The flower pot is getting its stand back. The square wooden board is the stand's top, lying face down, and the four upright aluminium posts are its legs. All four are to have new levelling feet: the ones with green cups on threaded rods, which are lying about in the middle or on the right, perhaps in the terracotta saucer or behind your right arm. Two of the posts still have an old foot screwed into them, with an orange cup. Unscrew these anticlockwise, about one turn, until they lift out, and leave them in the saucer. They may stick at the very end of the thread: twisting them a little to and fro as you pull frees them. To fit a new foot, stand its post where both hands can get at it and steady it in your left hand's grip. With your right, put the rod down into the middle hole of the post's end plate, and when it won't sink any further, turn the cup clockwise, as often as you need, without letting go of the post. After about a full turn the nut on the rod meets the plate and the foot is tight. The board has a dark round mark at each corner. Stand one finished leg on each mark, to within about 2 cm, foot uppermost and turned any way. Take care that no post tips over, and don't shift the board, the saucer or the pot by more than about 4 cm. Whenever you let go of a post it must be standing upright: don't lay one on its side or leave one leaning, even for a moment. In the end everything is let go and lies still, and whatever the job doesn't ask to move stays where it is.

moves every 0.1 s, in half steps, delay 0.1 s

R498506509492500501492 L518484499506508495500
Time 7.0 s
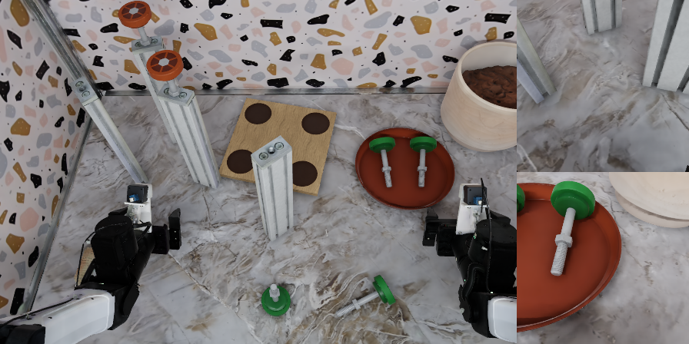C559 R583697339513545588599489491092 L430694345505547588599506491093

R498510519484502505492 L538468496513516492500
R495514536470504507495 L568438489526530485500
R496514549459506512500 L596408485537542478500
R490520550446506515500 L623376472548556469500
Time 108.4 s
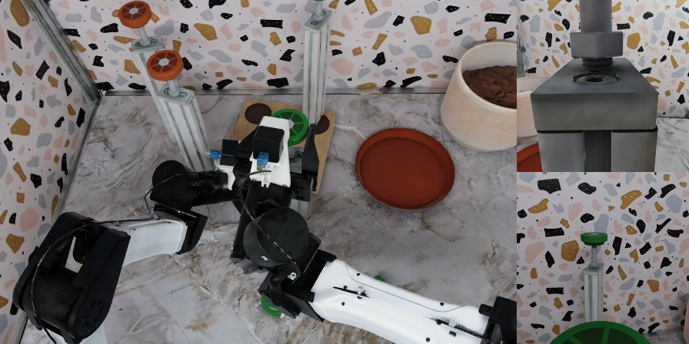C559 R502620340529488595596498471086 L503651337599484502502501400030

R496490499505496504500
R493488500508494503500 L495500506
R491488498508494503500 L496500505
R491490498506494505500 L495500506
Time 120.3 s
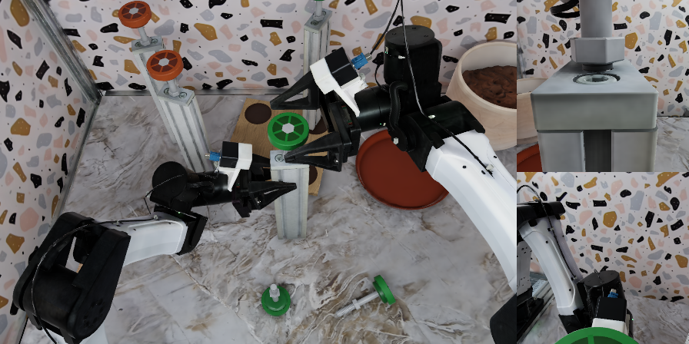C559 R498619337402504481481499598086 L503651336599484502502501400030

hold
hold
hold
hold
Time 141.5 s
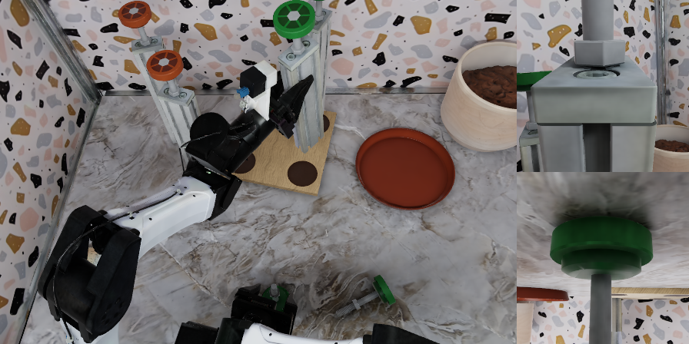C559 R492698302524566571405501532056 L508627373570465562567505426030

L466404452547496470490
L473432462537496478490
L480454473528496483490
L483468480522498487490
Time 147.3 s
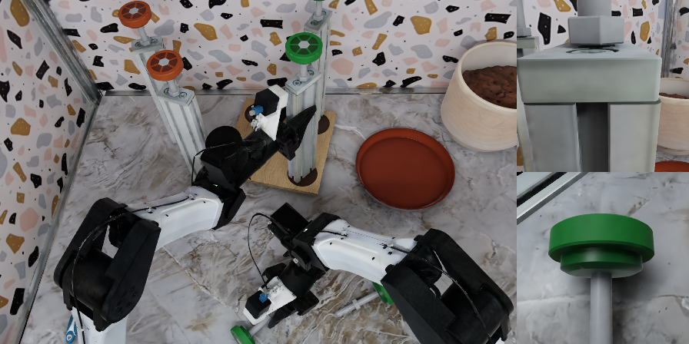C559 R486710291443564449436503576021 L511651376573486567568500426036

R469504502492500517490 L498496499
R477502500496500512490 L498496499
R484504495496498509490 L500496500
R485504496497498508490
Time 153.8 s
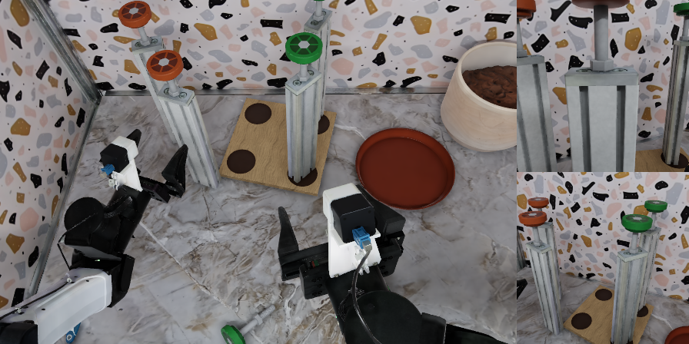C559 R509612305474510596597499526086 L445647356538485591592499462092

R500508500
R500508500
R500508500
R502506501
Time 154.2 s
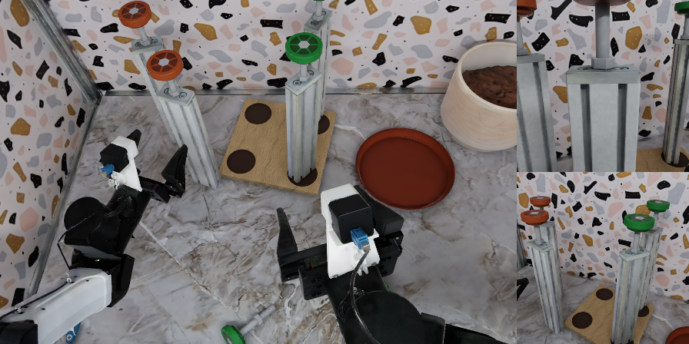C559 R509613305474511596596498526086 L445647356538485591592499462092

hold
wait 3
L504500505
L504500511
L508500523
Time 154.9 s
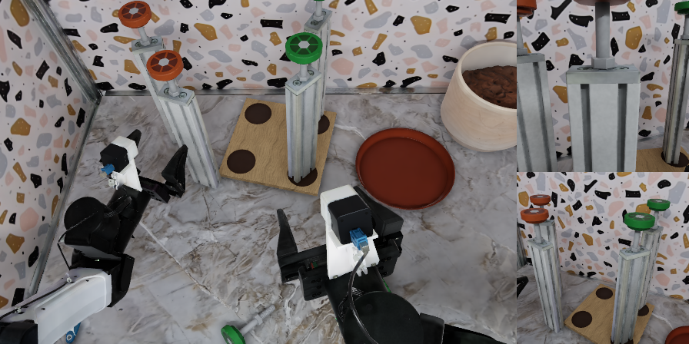C559 R509613305474511596596498526086 L445648356538486591592499462092

L513496532503498500500
L517496540
L519496544506498499500
L522496547507498500500
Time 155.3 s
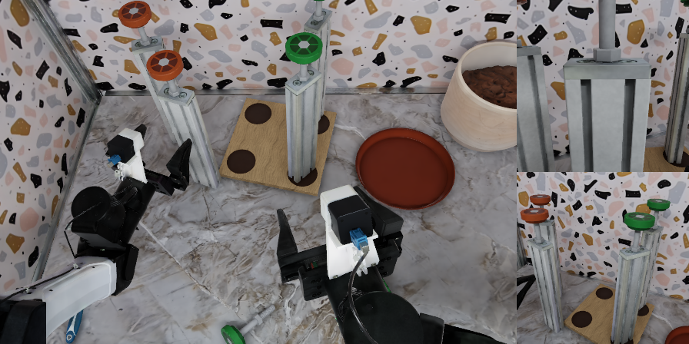C559 R509613305474511596596498526086 L447650362539487591592498461092

L521494548507496500500
L521492546507496500500
L521492546507496500500
L517492538507496500500
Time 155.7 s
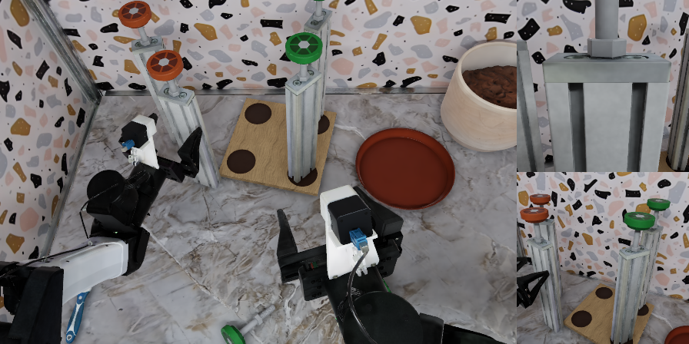C559 R509613305474511596596498526086 L451652370539487591592498461092

L514496531507496500500
L512494521507498500500
L508492516507498500500
L507488510507498500500
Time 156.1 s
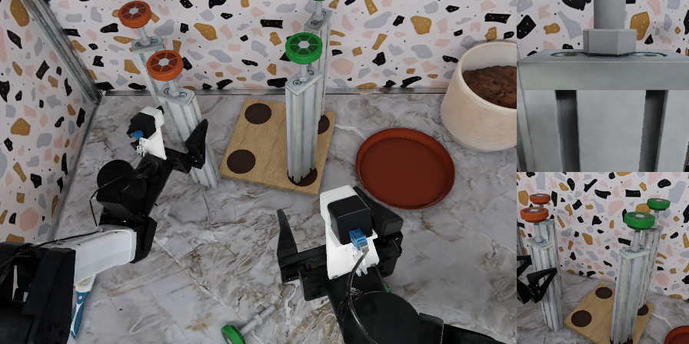C559 R509613305474511596596498526086 L452653374539487591592498461092

L506486505507498500500
L506488502506498502500
L506490502506498502500
L506490502506498502500
L504490501506498502500
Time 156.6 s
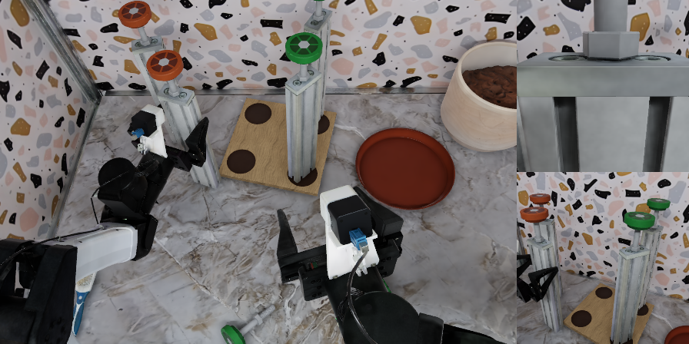C559 R509613305474511596596498526086 L453652375539487591592498461092

L503492502
L500494503
hold
hold
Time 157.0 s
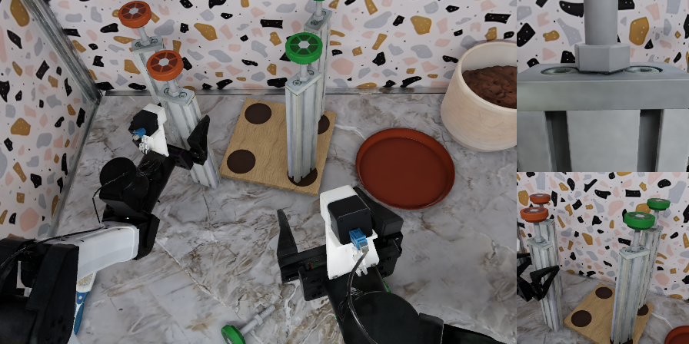C559 R509613305474511596596498526086 L453651375538485591592500461092

hold
hold
hold
L501502498498500499460
L500502500498500499460
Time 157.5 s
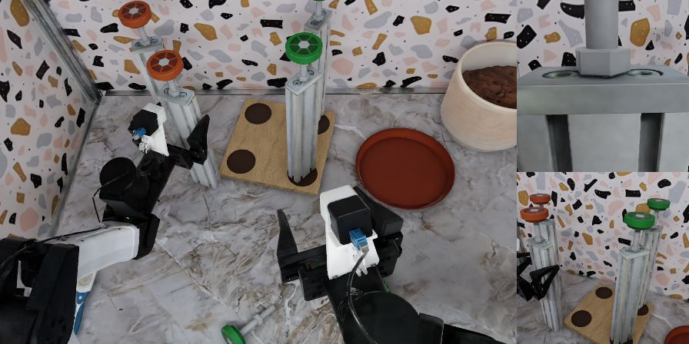C559 R509613305474511596596498526086 L453651375538485591592500462075

L500502500498500499460
L497502500498500499460
L497502500498500499460
L497502500498500499460
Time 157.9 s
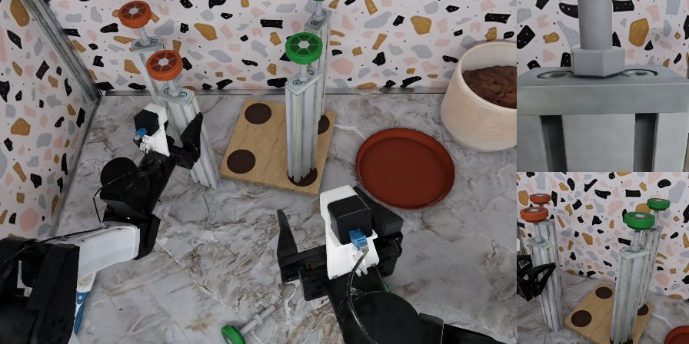C559 R509613305474511596596498526086 L454651375538485591592500461061

L496442489521500496490
L494382478543500490490
L492322461558500489490
L489260444574500485490
L491226431579502484490
L495192414584506485490
L505190384582516487490
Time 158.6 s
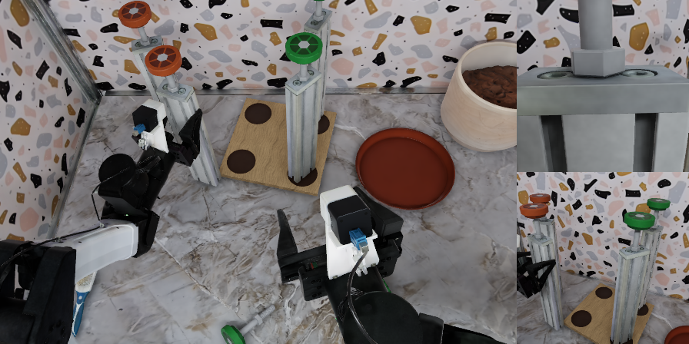C559 R509613305474511596596498526086 L454644375538481591592501461061

L520210360577526490490
L542260337566540495490
L560306323557550500490
L576352325550558503490
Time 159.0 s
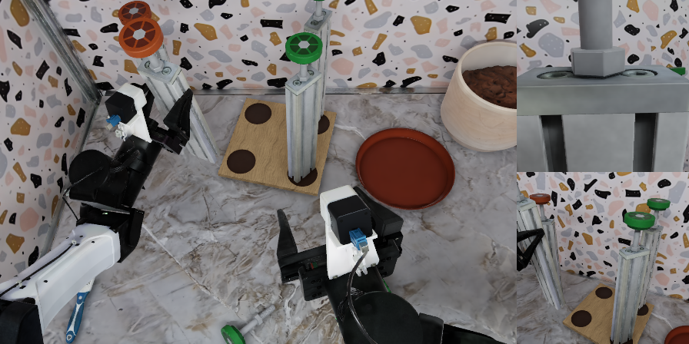C559 R509613305474511596596498526086 L458620362549467581586506450061

L581388328544564505490
L591414351541568506490
L595428369541570506490
L603440385544574505490
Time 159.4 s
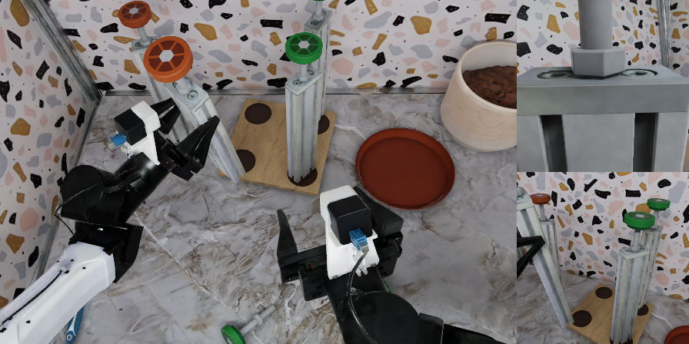C559 R509613305474511596596498526086 L474619346575470559564509424061

L609452397545580504490
L600462413545578504490
L588458419548576499490
L560438430552558491490
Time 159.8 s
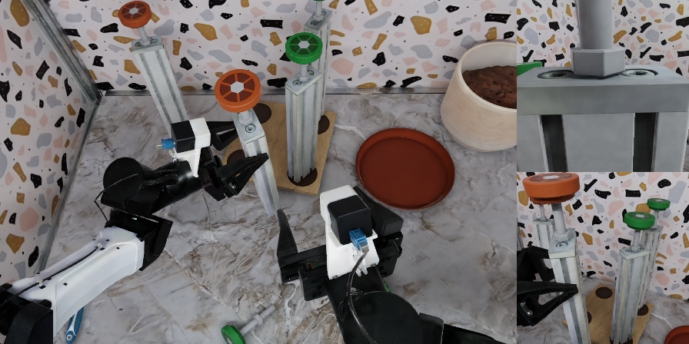C559 R509613305474511596596498526086 L494632339594479526527505404061

L542426444552542484490
L521416456550524480490
L508412466547514478490
L496410475542504477490
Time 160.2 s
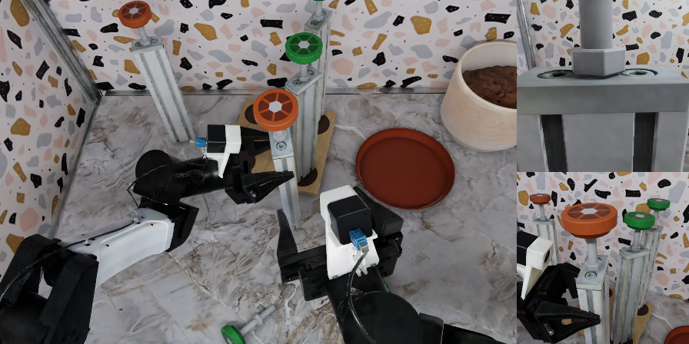C559 R509613305474511596596498526086 L502636336598479505507508401061

L492410481540498477490
L489408482538496479490
L487408480538494479490
L487408480537494480490
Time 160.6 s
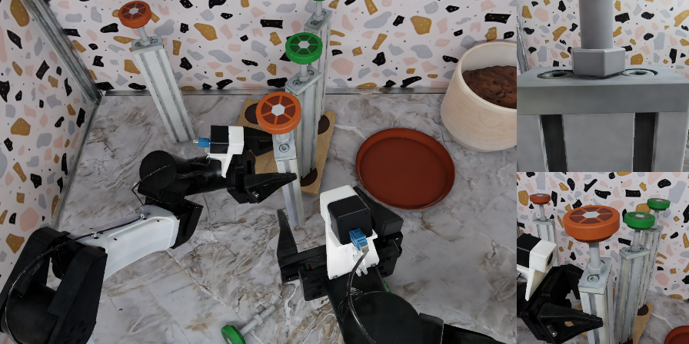C559 R509613305474511596596498526086 L503636336598478503506509401061

L486410482536494479490
L487426480538494479490
L487446480538494479490
L490474487530494483490
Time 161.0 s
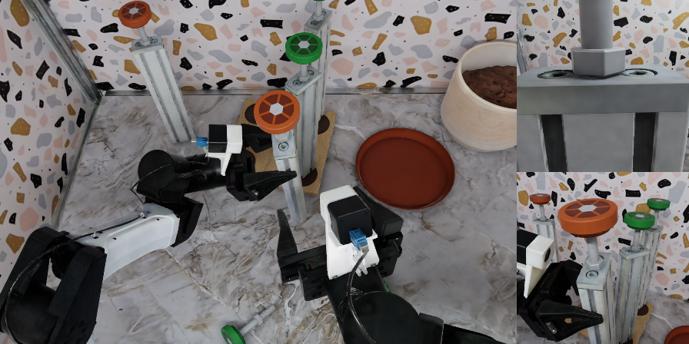C559 R509613305474511596596498526086 L502633336597475502506516401061

L494500495520494487490
L494516501509496492490
L496520502504496495490
L495514496504496495490
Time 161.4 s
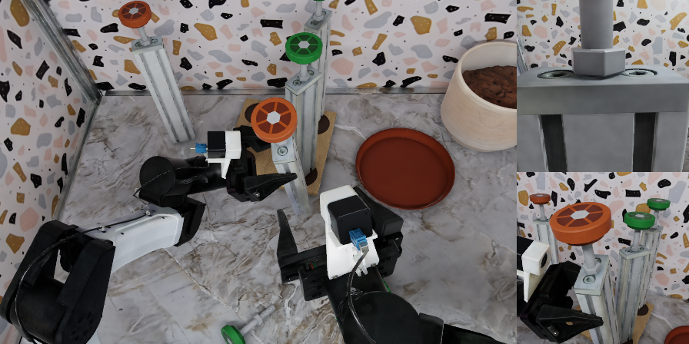C559 R509613305474511596596498526086 L503637337597474501506517402061

L493508492505496496490
L495516494501498498490
L498526496496500502490
L500546497490502507490
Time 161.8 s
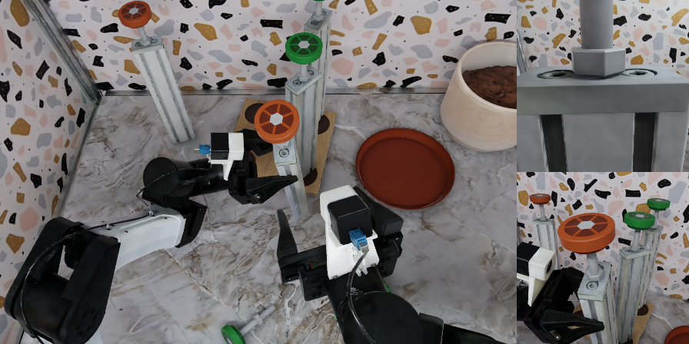C559 R509613305474511596596498526086 L503639337597476502506515401061

L501560498482502511490
L502572497476504515490
L502576497472504517490
L501556496482504511490
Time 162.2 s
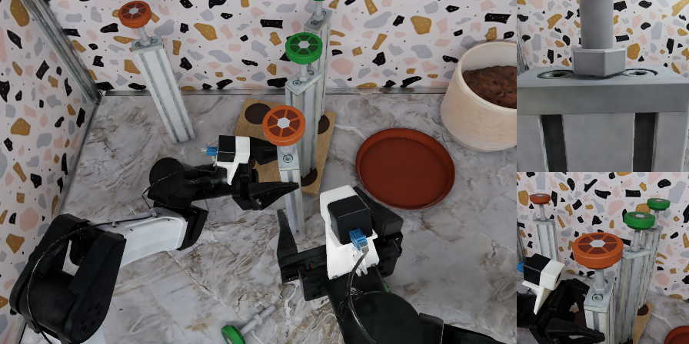C559 R509613305474511596596498526086 L504648337598482502503503400061

L499534494490502507490
L496514492
L496508492
L496508492
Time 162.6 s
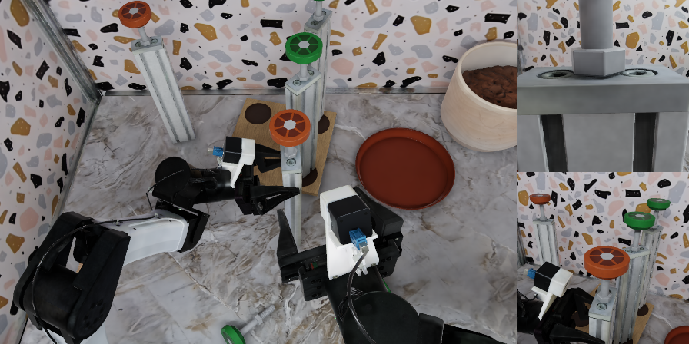C559 R509613305474511596596498526086 L504651338599485502502499400061

L496508492
L496508492
L496508492
L498508493
L498508496
L498506499
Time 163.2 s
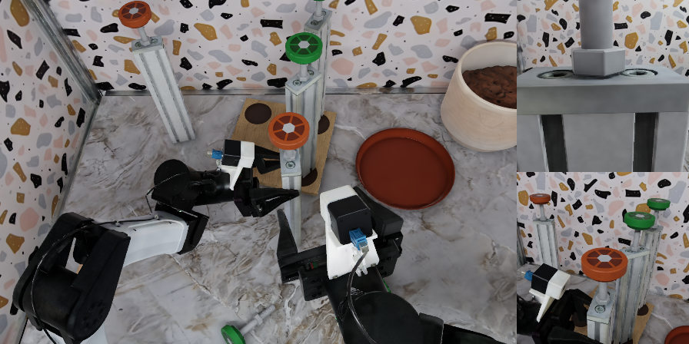C559 R509613305474511596596498526086 L504651337599484502502500400061

L498506499
L501506498
L501506498
L501506498
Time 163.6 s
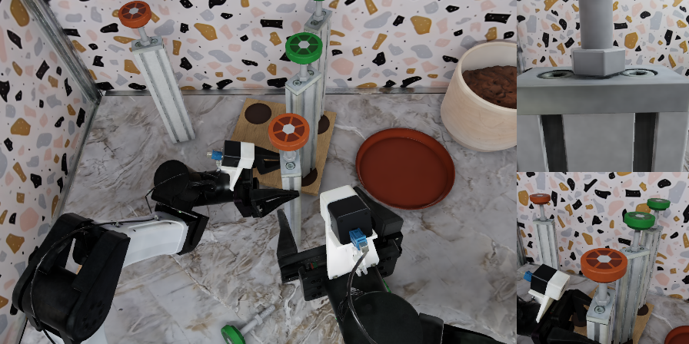C559 R509613305474511596596498526086 L504651336599485502502501400061

L500506500
L500506500
L501506498
L501506498
R496496509502508501500 L500506500
R490494520503516502500 L500506500
R478492539506530505500 L500506500
R475486554510542507500 L500506500
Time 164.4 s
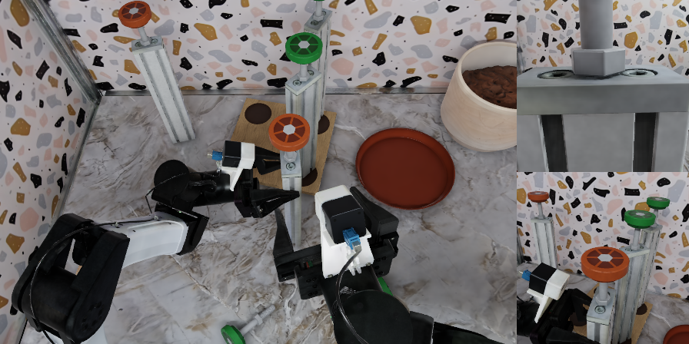C559 R506615307478512597597495523086 L504651336599485502502501400061

R477484570512554511500 L500506500
R486484582515562514500 L500506500
R496492589513566512500 L500506500
R502500591510566510500 L500506500
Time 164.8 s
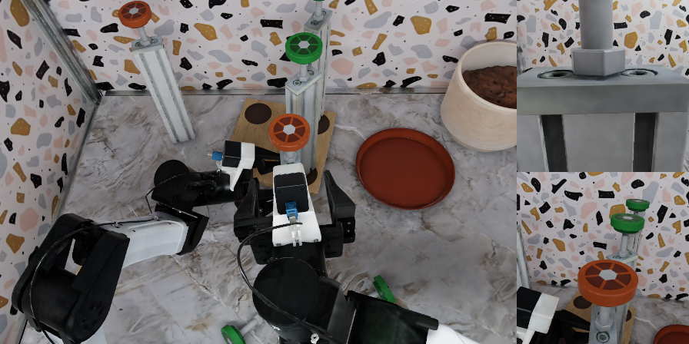C559 R500617319503507600600495498086 L504651336599485502502501400061

R511504586508562509500 L502506501
R519508582508558509500 L502504501
R523508562507548508500 L502504501
R523504550507540508500 L502504501
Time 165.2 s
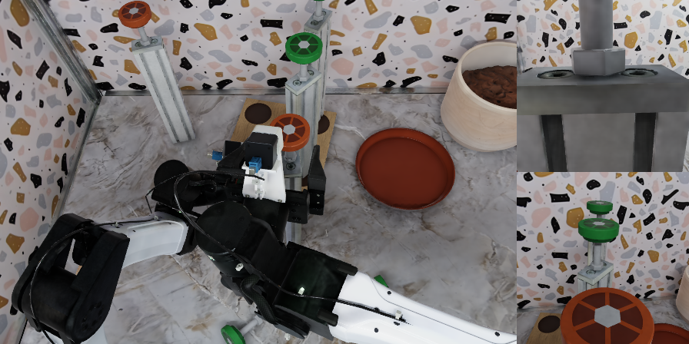C559 R499620334530505595596496471086 L504651336599485502502501400061

R517498530505528506500 L502504501
R513498520505522504500 L500504500
R509500512502514501500 L500504500
R504502508500510500500 L500504500
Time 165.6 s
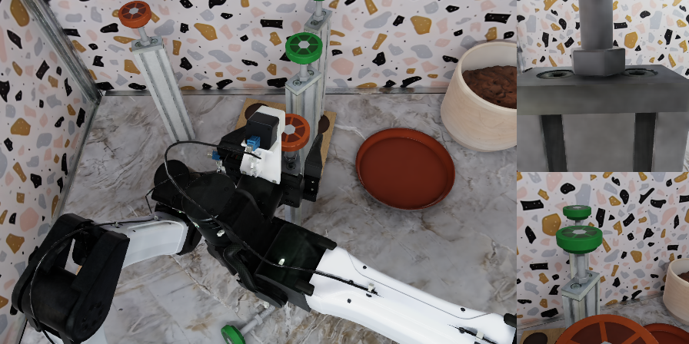C559 R501620338539504592592500461086 L504651336599485502502501400061

R502502507500508500500 L500504500
R504502505501508498500 L500504500
R504506505500508497500 L500504500
R504508505500508497500
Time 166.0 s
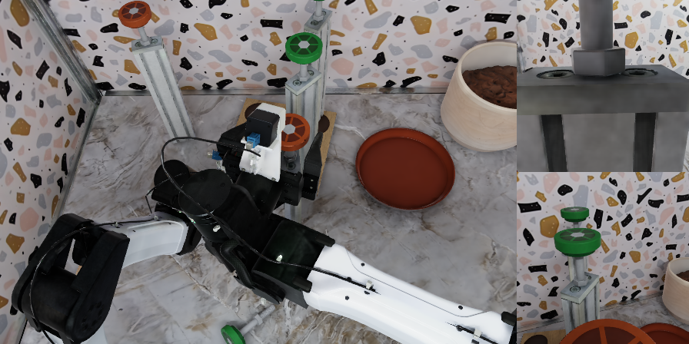C559 R501619338539504592592501461086 L504651336599485502502501400061

R504508505500506497500 L500504500
R502506504
hold
hold
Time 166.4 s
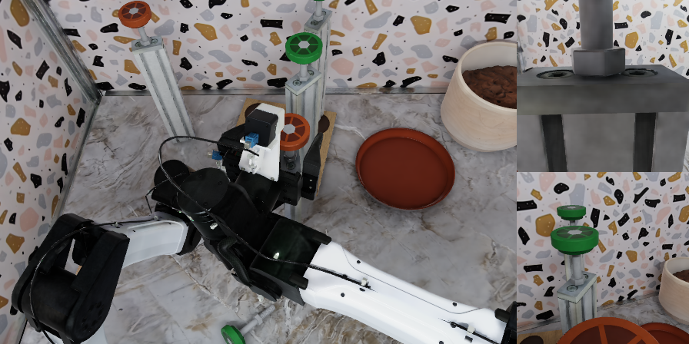C559 R501620339541504591591500459086 L504651336599485502502501400061

hold
hold
hold
hold
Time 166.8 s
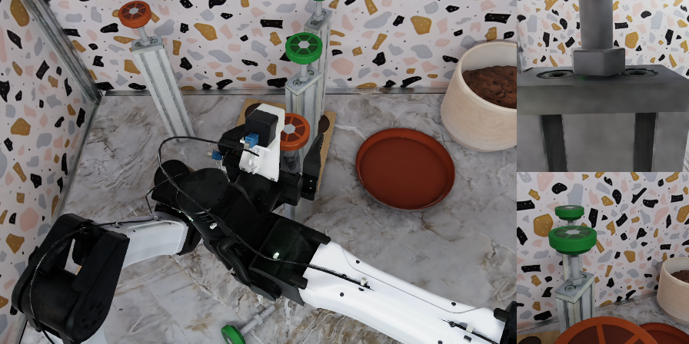C559 R501620339542504591591499458086 L504651336599485502502501400061

hold
R500498500500500500460
R500500500500500500460
R500500500500500500460
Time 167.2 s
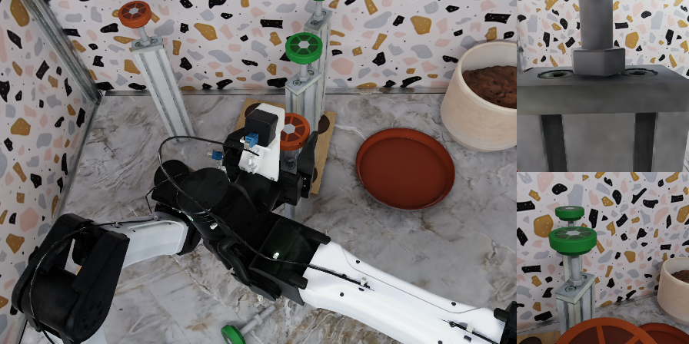C559 R502620339542503590591500458058 L504651337599485503503500400061

R497500500500498500460
R497500500500498500460
R497500500500498500460
R494500501499492502490
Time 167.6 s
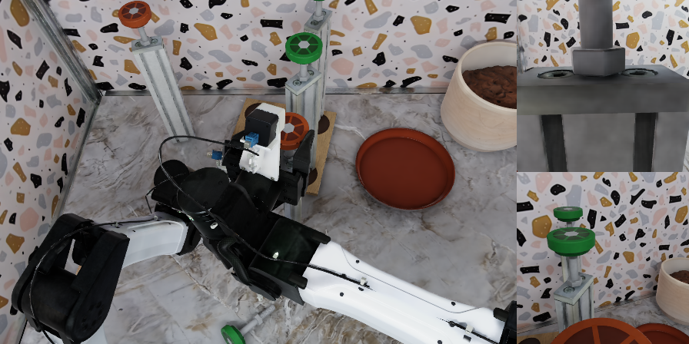C559 R501620339542503591591499458058 L504651337599485503503500400061

R492498504500484503490
R486492505502464504490
R482486507503444502490
R465486504504408501490
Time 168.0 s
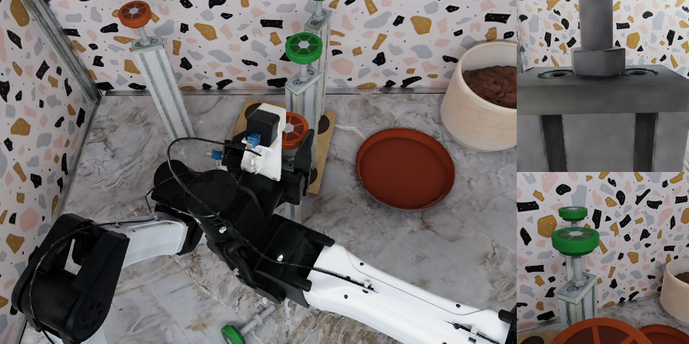C559 R501620339533504594594500467058 L504651337599485503503500400061

R451486498504382498490
R447492490502370497490
R445500484500368497490
R448502473500372497490
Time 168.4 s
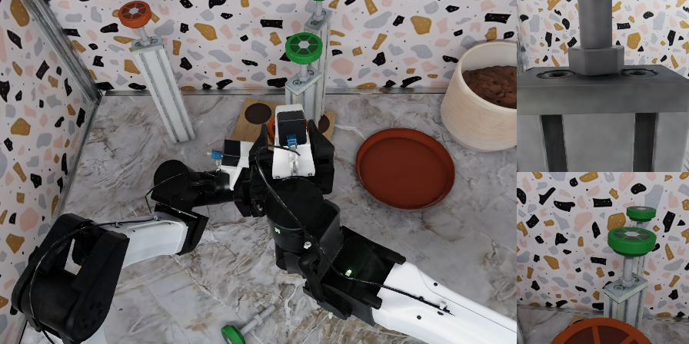C559 R500620340482505598598499518058 L504651337599484504504499400061

R451504466500374497490 L501502496
R455504456502376497490 L501504496
R461504448502378497490 L501504496
R466504442504376498490 L502504494
